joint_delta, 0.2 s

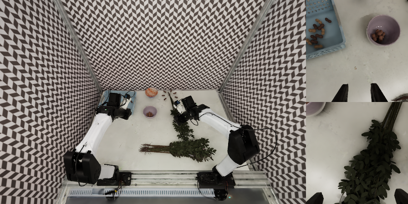R joints 25 95 71 -38 -5 -8, 357 -120 119, 36 26 -89, 57 -82 -1, 94. L joints -8 78 70 -47 9 12, 350 237 203, 53 -22 -82, -37 -93 1, 31. Camera -115 55 888, 63 2 -78, 0 -100 -2

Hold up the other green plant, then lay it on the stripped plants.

R488552531591537570501 L500500500500500500501
